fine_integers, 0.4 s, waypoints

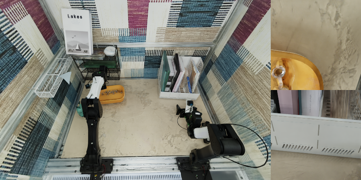R 368 -316 98, 97 -2 -26, -1 -100 4, 89. L 561 359 115, 34 40 -85, 83 30 47, 22. Camera -104 64 904, 62 -1 -79, -2 -100 0
36804,-31608,9802,24644,281,18932,8920,56111,35906,11525,16167,24757,8288,2177

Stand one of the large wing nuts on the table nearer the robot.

36809,-31609,9810,24642,279,18935,8920,55175,36230,2814,17413,25963,7634,2156
